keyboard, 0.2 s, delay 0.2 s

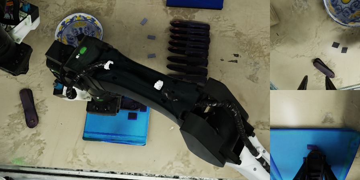R -89 825 237, 8 100 -1, 12 0 99, 30. L -295 753 303, 0 100 0, 90 0 -44, 29. Camera 860, -4 95 31, 100 4 0

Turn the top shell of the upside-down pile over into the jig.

R> d1 w1 z12 L> x1
